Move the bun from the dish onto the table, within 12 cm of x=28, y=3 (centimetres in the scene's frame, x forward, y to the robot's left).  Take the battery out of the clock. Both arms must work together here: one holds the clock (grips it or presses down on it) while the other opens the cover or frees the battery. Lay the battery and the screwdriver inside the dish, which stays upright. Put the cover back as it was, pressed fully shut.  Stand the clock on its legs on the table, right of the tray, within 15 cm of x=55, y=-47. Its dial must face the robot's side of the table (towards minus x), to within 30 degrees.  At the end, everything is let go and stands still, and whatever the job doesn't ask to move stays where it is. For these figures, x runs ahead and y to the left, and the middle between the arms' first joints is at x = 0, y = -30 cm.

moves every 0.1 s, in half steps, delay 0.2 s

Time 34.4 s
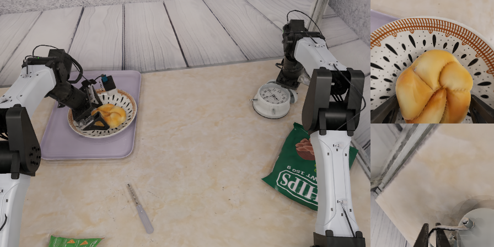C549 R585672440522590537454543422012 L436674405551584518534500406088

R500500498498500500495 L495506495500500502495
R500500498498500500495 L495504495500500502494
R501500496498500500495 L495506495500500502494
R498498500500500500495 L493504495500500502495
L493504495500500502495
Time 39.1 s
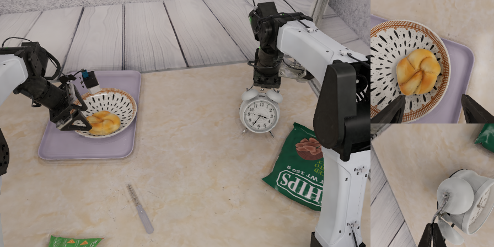C549 R553643410514591539486541410004 L431657388552584515534496406073

R495474507508500501500
R494474509508500501500
R494474509508500501500 L498498500500500500507
R494474509508500501500
R495474507508500501500
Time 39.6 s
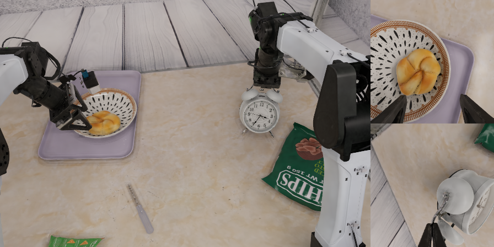C549 R553643410514591539486541410004 L431657388552584515534496406069

R494474509508500501500 L500498502502500500507
R495474507508500501500
R495474507508500501500
R495474507508500501500 L500498502502500500507
R495474507508500501500
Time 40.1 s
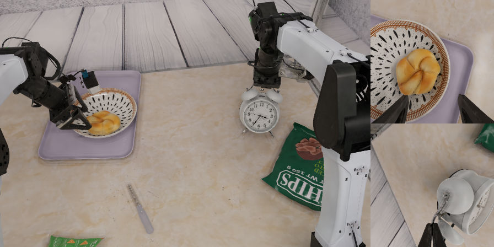C549 R553643410514591539486541410004 L431657388552584515534495406064

R495474507508500501500
R495474507506500501500 L500498500500500500507
R497476508506500501500
R496476512508500501500
R496482512508500501500 L500498500500500500507
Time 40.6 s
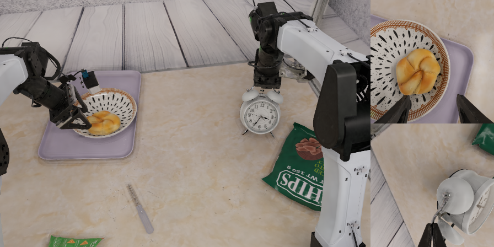C549 R553643409514592538486539409004 L431657388552584515534495406060

R496482512508500501500
R498482514508502501500
R498482514510502502500 L500498502502500500507
R498482514510500502500
R496484514510500502500
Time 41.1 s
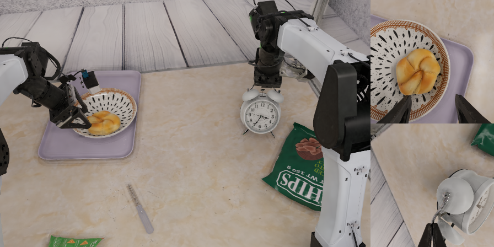C549 R553642409514592537486539409004 L431657388552584515534495406056

R496484514510500502500 L500498500500500500507
R496484514510500502500
R498484514510502502500
R498484514510502502500 L500498502502500500507
R498484514508502501500
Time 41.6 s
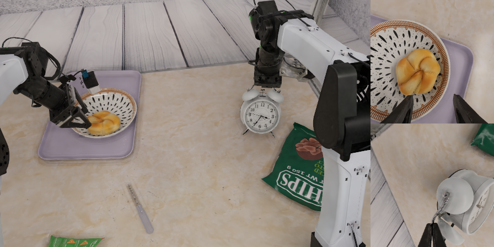C549 R553642409514592537486539409004 L431657388552584515534495406052

R498484512508502501500
R498484512508502501500 L500498500500500500507
R498484512508502501500 L500500498
R498484512508502501500 L500500498
R498484512508502501500 L498498500500500500507
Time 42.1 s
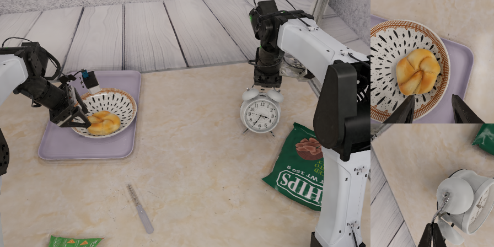C549 R553642409514592538486540409004 L431657388552584515534495406047

R498484512508502501500
R498486510508500501500
R499488508 L500498500500500500507
R499492504
R500494500
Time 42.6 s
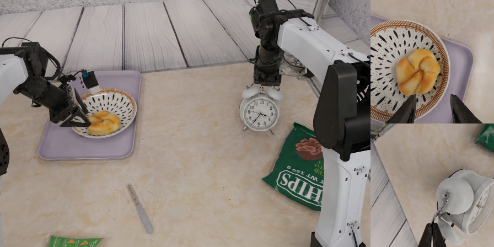C549 R553641410514591540485541410004 L431657388552584515534495406043

R500494500 L500498502502500500507
R500494500
R500494498
R500494498 L500500500500500500507
R500494498
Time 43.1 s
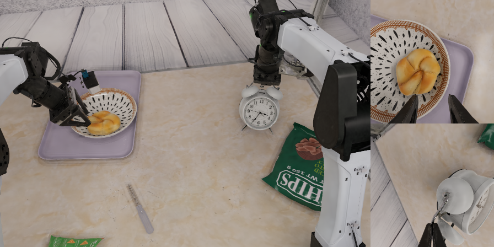C549 R553641411514590540485542411004 L431657388552584515534495406039

R500494498
R500494498 L500500498500500500507
R500494498 L500500498
R500494498 L500498498
R502494498 L500500498500500500507
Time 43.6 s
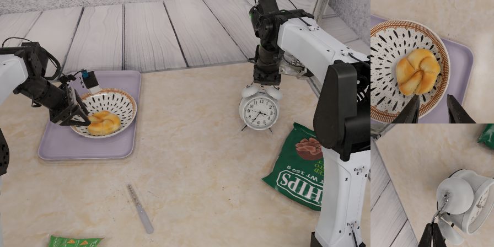C549 R553641411514590540485542411004 L431657388552584515534495406035

R502496498 L500500498
R500496498
R500496498 L500500498500500500507
R500496498
R503496496
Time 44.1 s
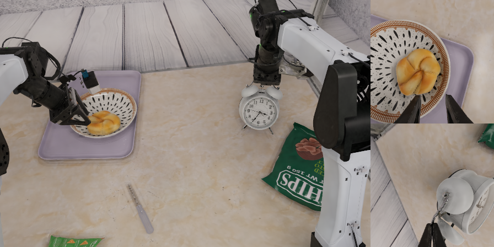C549 R553641411514590541485542411004 L431657388552584515534496406031

R501496496 L500500498500500500507
R501496496
R503496496
R503496496 L500500498498500500507
R501496496
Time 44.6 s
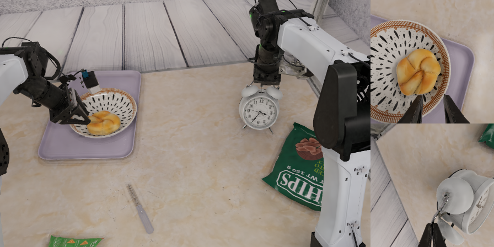C549 R553641411514590541485542411004 L431657388552584515534496406026

R501496496
R503496496 L500498500500500500507
R501496496
R503496496
R501496496 L500498500500500500507
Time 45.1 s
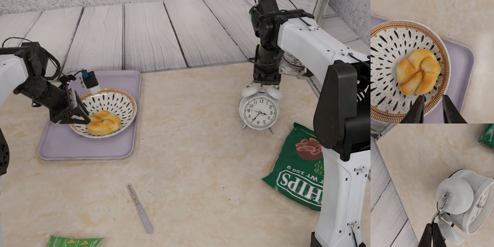C549 R553641411514590541485542411004 L431657388552584515534496406022

R501496496
R503496496
R501496496 L500498500500500500507
R501496496
R501496496
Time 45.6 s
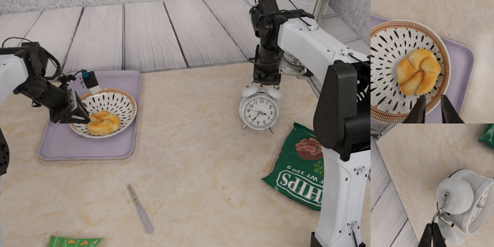C549 R553641411514590541485542411004 L431657388552584515534496406019

R503496496 L500498500500500500507
R503496496
R501496496
R501496496 L500498500500500500507
R503496496
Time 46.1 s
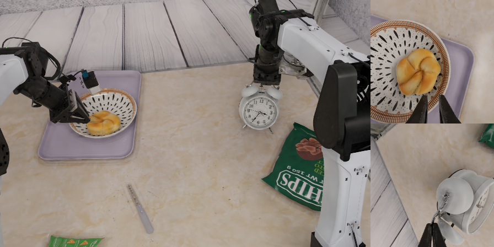C549 R553641411514590541485542411004 L431657388552584515534496406014

R501496496
R503496496 L500498502502500500507
R503496496
R503496496
R501496496 L500500502502500500507
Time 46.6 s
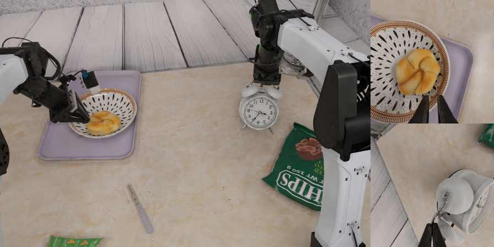C549 R553641411514590541485542411004 L431657388552584515534495406010

R501496496
R501496496
R501496496 L500500500500500500507
R501496496
R503496496
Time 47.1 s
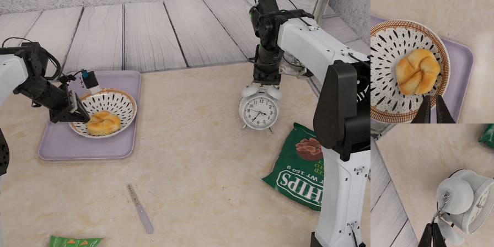C549 R553641411514590541485542411004 L431657388552584515534495406006

R503496496 L500500502502500500507
hold
hold
L500500500500500500507
hold
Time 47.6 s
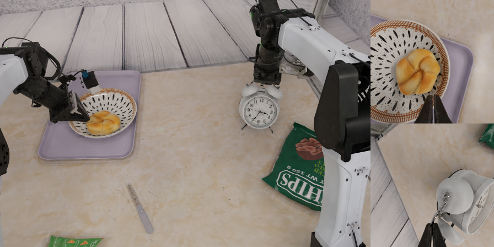C549 R553640411514590541485543411004 L431657388552584515534495406001

hold
hold
hold
hold
R489490490494494501500 L497504506500500500540
R477480480491486503500 L494508509500500500540
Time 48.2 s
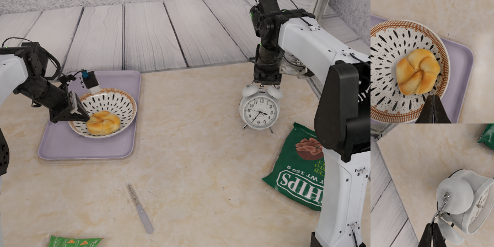C549 R553640411514590541485543411004 L431657388552584515534495406000

R468468473487480506500 L494512515500502500540
R456458471487474508500 L491520519500502500540
R450454468484472510500 L489534520496504499540
R451462466482472509500 L488544514492506499521
R461480467482478509500 L488540510492506499505
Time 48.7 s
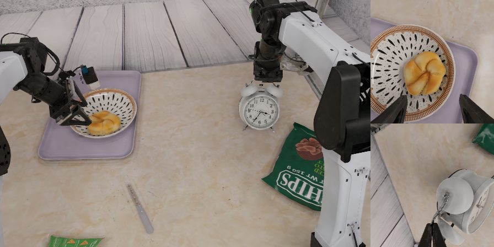C549 R551637408511592538491539408004 L431655391552584518534499406068

R467494468481480507500 L487536504492506499500
R470502471481482507500 L488530502494506497500
R468500475483482507500 L489526504494506497500
R467502481485484508500 L489530502494504497500
R472512485485488506500 L492528499492504497500
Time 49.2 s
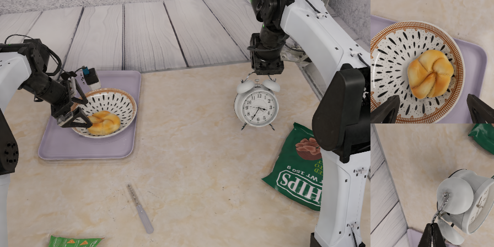C549 R546629404504594535501535406004 L430658394552584516531499405088

R477518490485492504500 L492532497492504497500
R481524495485494504500 L489532502492504497500
R482528497487494504500 L489534504494504497500
R482532499487496504500 L489534504492504497500
R482534499487496504500 L490530496492504499500
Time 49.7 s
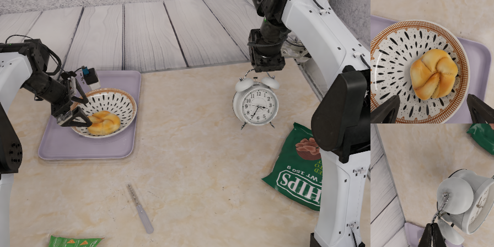C549 R544625402501594534506534406004 L429660396553583515529499404088

R484534499487496504500 L493526493492504499500
R484534499487496504500 L494524487492502499500
R484534499487498504500 L493522491492502499500
R484534499487498504500 L493522493492500497500
R484534499487498504500 L493522493494500497500
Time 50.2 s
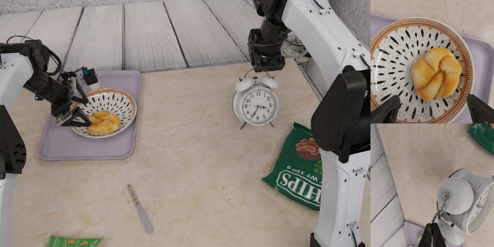C549 R544625402500594534506533406004 L428661397553583514528499404088

R484534499488498502500 L495526493492500499500
R484534499488498502500 L493526493492500499500
R484534499487498504500 L493522493494500499500
R484534499487498504500 L493524493494500499500
R484534499488498502500 L493524493494500499500
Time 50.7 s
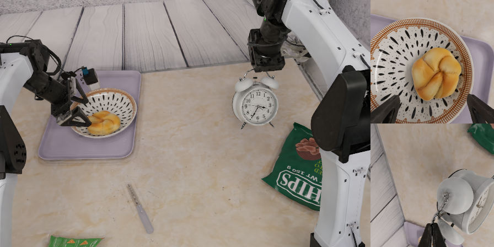C549 R544625402500594533506533406004 L428661397553583514528498404088

R486534500488498502500 L493524493494500499500
R484534499487498504500 L495522495
R484534499487498504500 L493522495
R486534500488498502500 L493522495
R486534500488498502500 L493520495
R484534499488498502500 L495522495
R486534500487498504500 L493520495
R486534500487498504500 L493522495
R486534500488498502500 L493522495
R484534499488498502500 L493520495
R486534500488498502500 L495522495
R486534500488498502500 L495522495
R486534500488498502500 L495522495
R486534500488498502500 L493522495
R472534483493486509500 L495528493494502499500
R459530465498474514500 L497536493492502497500
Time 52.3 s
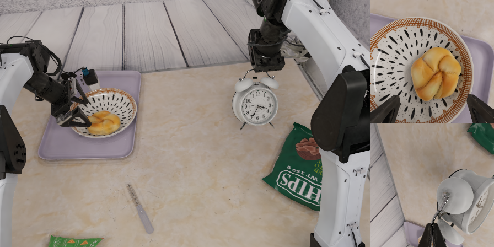C549 R544625402500594533506533406004 L428661397553583514528498404088

R449520449507464519500 L497544491492502497500
R446488447519460523500 L497550491490504496500
R444460457528458529500 L499550492492504497500
R443458465532456529500 L499546494492502497500
R441470464528456529500 L501538496494502499500
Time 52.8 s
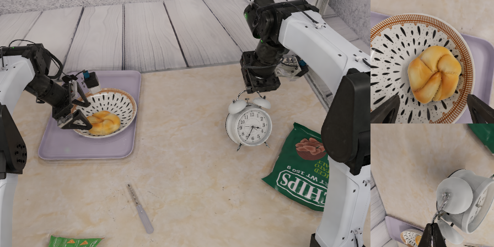C549 R539634392490596527519528406004 L429664396554583512527496404088

R439482462526454528500 L501538496494502497500
R438482460524454528500 L503542496492502497500
R438478460526454530500 L503544494492502497500
R438474460528454531500 L505544495492502499500
R436472459528454531500 L507540497492502499500
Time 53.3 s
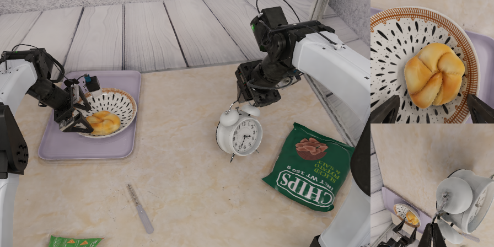C549 R531633382471590532537542417004 L429668396554583510526495404088

R434472457527452533500 L505534497494502499500
R434472457527452533500 L505530495494500499500
R434472455527452533500 L503522494
R434470453527452533500 L503522492494500499500
R433468453527452535500 L502520490492502501500
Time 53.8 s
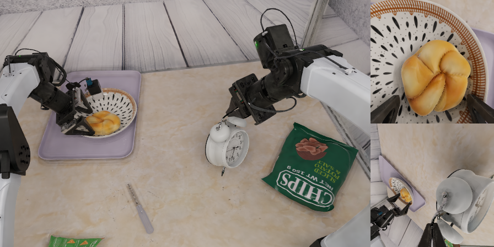C549 R523634372452582530550554432004 L429671397555583510526494404088

R433468451527452537500 L502520490492502501500
R435466451527452537500 L504520490492502501500
R435466449527450537500 L504522490494502501500
R435464447527450537500 L502522490494500501500
R434464445529450537500 L502522490494500501500
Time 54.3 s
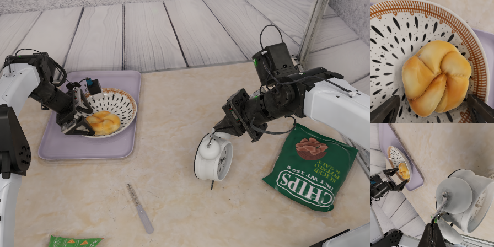C549 R515635361436573523557566451004 L429671397555583510526494404088

R434464443526450539500 L502520490494500501500
R436462443526448539500 L500518486491502503500
R440462446526450541500 L498518486491500503500
R444462447526450541500 L498518486491502503500
R457470455522450538500 L498518486491502503500
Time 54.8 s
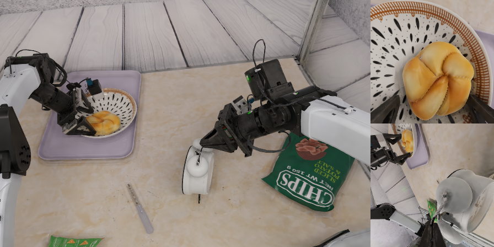C549 R506636351423563511558576472004 L429671398556582510526494404088

R467476464519452535500 L500518486491502503500
R483490479515454533500 L500516486491502503500
R496506489509454530500 L500516486491502503500
R507514495506456527500 L500516486491502503500
R511508498504456525500 L500516486491502503500
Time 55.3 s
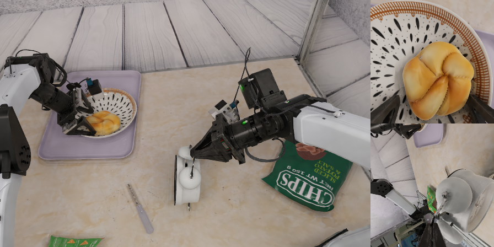C549 R502637345416554495554584492004 L429671398556582510526494404088

R514510500505456519500 L500516486491502503500
R522518499502458512500 L498518488493500503500
R530526501499460504500 L498518489493500503500
R539534498498462498500 L497518491493500503500
R543542499497462491500 L497518491495500503500
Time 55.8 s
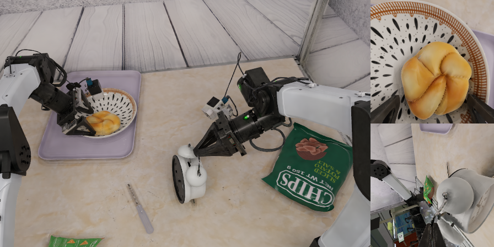C549 R504640349415546477546588508004 L430671397556582509526493404088

R547552497496462485500 L495518491495500503500
R547560499497464479500 L495518491493500503500
R550572502500464474500 L495516491495500503500
R554586506505464466500 L497516491495500503500
R557598511508464463500 L497518491495500503500
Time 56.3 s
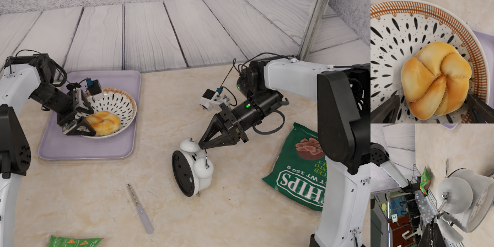C549 R507641354419545462540589520004 L430671397557582509526493404088

R558610515510464459500 L497518491495500503500
R558622517511462457500 L495518491495500503500
R556626515508466461500 L495516491495500503500
R547606509501472470500 L495516491495500503500
R535578508499480482500 L497516491495500503500
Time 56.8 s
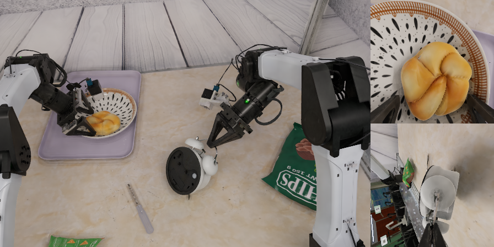C549 R513651360433560455548580536004 L430671397557582509526493404088

R529568511498486489500 L497516491495500503500
R525566506495490493500 L497516491495500503500
R524564504493494495500 L497516491495500503500
R520554503490496496500 L495516491495500503500
R516546501490496498500 L495516491495500503500
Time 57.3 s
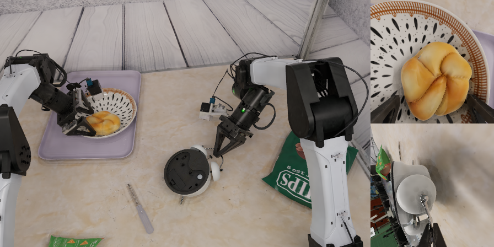C549 R518664363445567451550574545005 L430671397557582509526493404088

R512540498492498499500 L495510495
R511534496490500498500 L496508497
R511528492490500498500 L494506497
R511530492488502498500 L494506497
R511530492488502498500 L494506497
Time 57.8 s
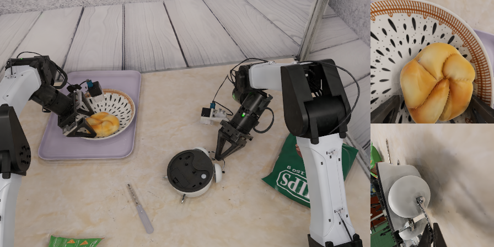C549 R520671365447568450550573547005 L430673396557582508526491404088

R512532490488502498500 L496506497
R512530490488502498500 L496506497
R510524489488502498500 L494506497
R510520487488502498500 L494506497
R508516487488502500500 L494506497
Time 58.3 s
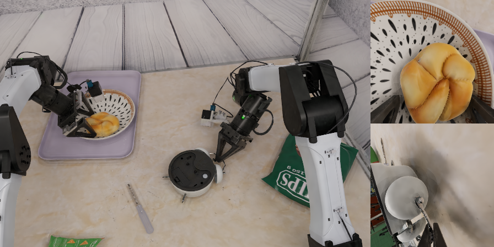C549 R520674366447569450550573547005 L430673396557582508526491404088

R508514485488502500500 L496506497
R508514485486504500500 L494506497
R508514485486504500500 L494506497
R508514485486504500500 L494506497
R508514485486504500500 L496506497
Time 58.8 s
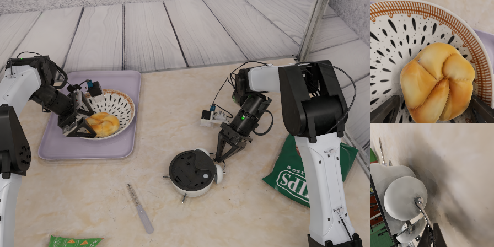C549 R520674366447569450549572548005 L430673396557582508526491404088

R508514485486504500500 L496506497
R508514485486504500500 L496506497
R506512485488504500500 L494506497
R504506485490502498500 L494506497
R500500486492500499500 L494506497
R500498488492500499500 L496506497
R500498488492500499500 L496506497
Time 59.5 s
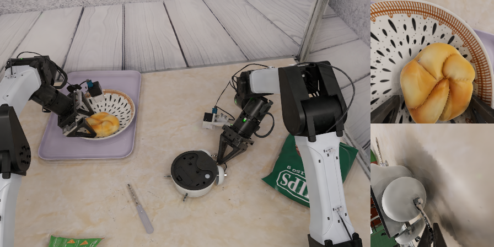C549 R521676366447568449550574546005 L430673396557582508526491404088

R500498488492500499500 L496506497
R500498488492500499500 L496504497
R500498488492500499500 L498504498
R500498488492500499500 L498504498
R500496488492500499500 L498504498
R500496490494502499500 L498504498
R499496492 L498504498
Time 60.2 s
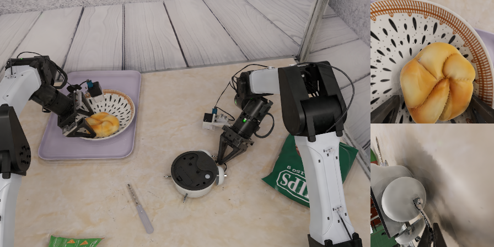C549 R521676365446567449550574545005 L430673396557582508526491404088

R499496494 L498504498
R499496494 L498504498
R499496494
R499496494 L502500500
R499496494 L504496503
R499496494 L506494503
R501496496 L507494505
L511494506
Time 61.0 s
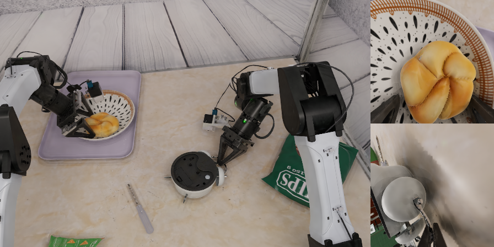C549 R521676365446566448550575544005 L429673396555583508526491404088

L515494508
L515494508
L515494508
L515494506
L513492506
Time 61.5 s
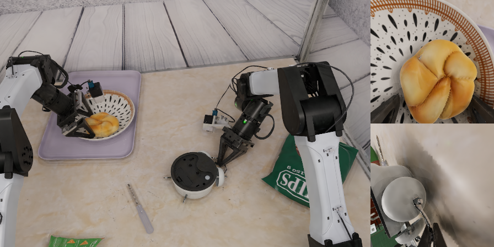C549 R521676364446566447550575543005 L429673396554584507526491404088

L513492508503498496495
L511492508503498496495
L509492507503498496494
L509492507503498494494
L509492509503498494494
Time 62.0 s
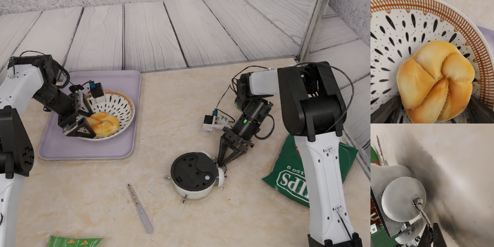C549 R521676364446566447550575542005 L429673396553585506525491404083

L509492509503498494494
L509490509503498494494
R499498504 L509490509505498495494
L509490509505498495494
L509490509505498495495
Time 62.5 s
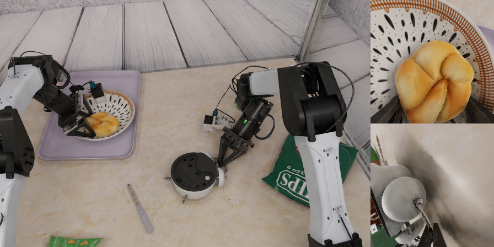C549 R521676364446566447550575542005 L429674396553585506525491404077

R499498504 L509488509505498495507
R499498504 L509488509505498495500
L509488509505498495500
L509488509505498495500
L509488509505498495500
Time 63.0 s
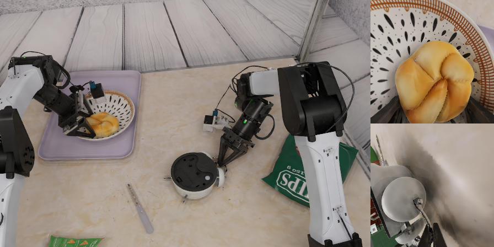C549 R521676364446566447550575542005 L429674396553585506525491404076

L509488509505498495500
L509488509505498495500
L507488507
L505488505
L505488505
L503486505
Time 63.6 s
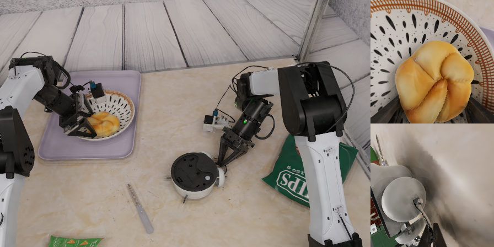C549 R521676364446566447551575543005 L430674396554584506526491404076

L503486505
L503486505
L503486505
L503486505
L503486505
L503486505
L503486505
L503486505
L501486504
L503486505
L503486505
L501486504
L503486505
L503486505
L501486504
L503476505506500499500
L503466505508500499500
L501454504512500502500
L502440502514498502500
L502422502516496502500
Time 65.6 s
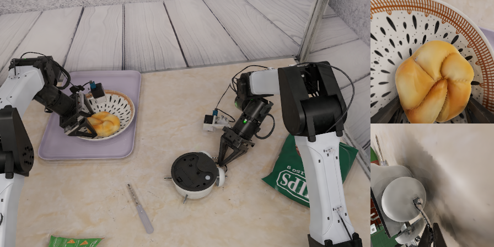C549 R522676364447566447551575543005 L430674396555583507526491404076

L499408506520496503500
L495402505522494503500
L490404500522492501500
L475428476518486503500
L460450457516482502500
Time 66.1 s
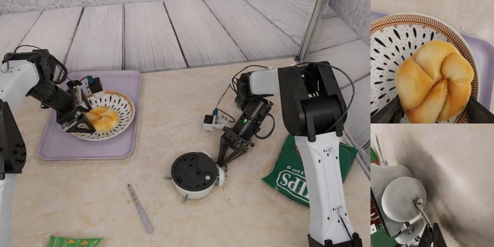C549 R522676364447566447551575543005 L431666394554584511528495404076

L458464459516484502500
L444466469520480503500
L436468472521478505500
L442472469519480505500
L443470465519480505500
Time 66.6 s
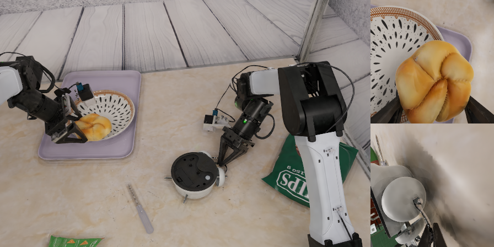C549 R522676364447566447551575543005 L427663381553584515535495406076

L443470463519480505500
L447472465517482505500
L443474461517482505500
L442476458517480505500
L446478459515482504500
